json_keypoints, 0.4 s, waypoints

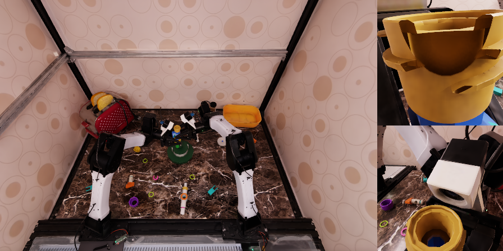R 393 -4 188, -24 96 -15, 97 23 -8, 31. L 386 -18 147, -25 -97 -4, -97 25 4, 35. Camera -131 -52 878, 64 -1 -77, -1 -100 1
{"right": {"points": [422.3, -119.4, 205.6, 368.7, -10.3, 189.7, 417.9, 1.5, 185.8]}, "left": {"points": [416.6, 97.5, 152.3, 359.6, -11.5, 148.7, 412.5, -25.3, 146.3]}}

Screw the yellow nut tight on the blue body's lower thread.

{"right": {"points": [406.0, -118.2, 214.2, 389.9, 0.8, 194.5, 430.3, -0.4, 195.4]}, "left": {"points": [400.2, 103.1, 164.3, 384.2, -17.7, 160.5, 427.7, -15.7, 162.9]}}
